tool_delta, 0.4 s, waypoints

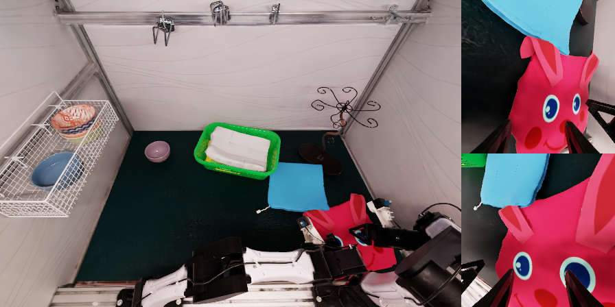R 445 717 247, -46 78 43, 88 45 11, 64. L 308 717 212, 41 70 58, 77 -61 19, 61. Camera 793, 0 77 64, 100 0 0

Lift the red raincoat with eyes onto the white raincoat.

L495484513502502500501
